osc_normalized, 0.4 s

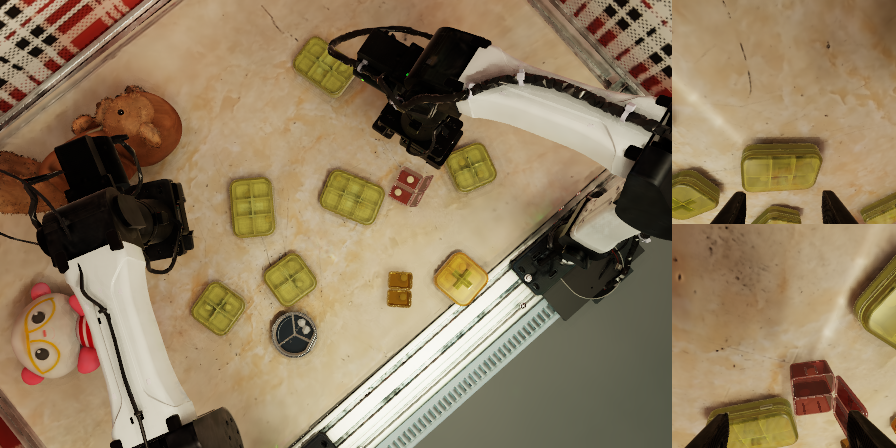R 288 -195 83, -9 9 -99, -96 -27 7, 70. L 423 143 112, 3 -19 -98, 87 -49 12, 42. Camera 218 17 862, 7 -5 -100, -65 -76 0

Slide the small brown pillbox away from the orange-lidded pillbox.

[-0.047, -0.047, -0.009, 0.110, 0.044, 0.033, -0.35, 0.050, 0.071, -0.002, -0.008, -0.016, 0.092, -0.46]
